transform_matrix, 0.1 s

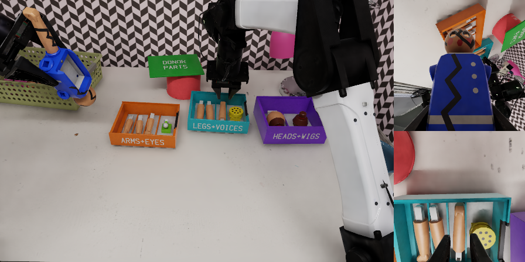R 475 -135 70, 25 -3 -97, -10 -100 1, 24. L 323 209 227, 19 -67 -72, 87 -22 44, 60. Camera -157 -24 480, 76 -5 -65, -4 -100 3
right matrix: 0.964 -0.097 0.248 0.475 -0.091 -0.995 -0.035 -0.135 0.250 0.011 -0.968 0.070; gripper: 0.024
left matrix: 0.449 0.873 0.193 0.323 0.710 -0.217 -0.670 0.209 -0.543 0.437 -0.717 0.227; gripper: 0.060

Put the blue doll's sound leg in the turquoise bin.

right matrix: 0.963 -0.097 0.250 0.478 -0.090 -0.995 -0.038 -0.134 0.253 0.014 -0.967 0.070; gripper: 0.023
left matrix: 0.566 0.770 0.294 0.357 0.798 -0.421 -0.432 0.241 -0.208 0.479 -0.853 0.219; gripper: 0.019
